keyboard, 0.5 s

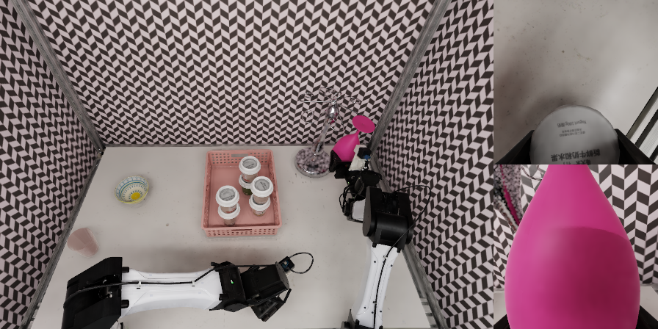R 356 759 696, -14 -8 99, 98 14 15, 82. L 60 812 236, 37 88 29, 59 2 -81, 68. Camera 884, 1 76 65, 100 -1 0

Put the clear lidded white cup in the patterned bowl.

R> d1 r4 w1 x4 L> a59 r15 w37 q9 x3
